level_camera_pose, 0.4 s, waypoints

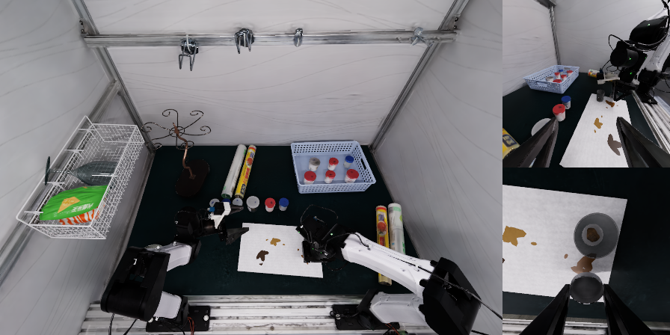R 213 851 272, -3 98 19, 100 2 2, 43. L -35 732 354, 97 3 25, 25 -2 -97, 81. Camera 905, -1 78 62, 100 1 0
R553713318497598519600502502043 L491683338597503525525498403081

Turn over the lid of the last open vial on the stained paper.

R539696325451587510587549505033 L492682338597501523523500403082
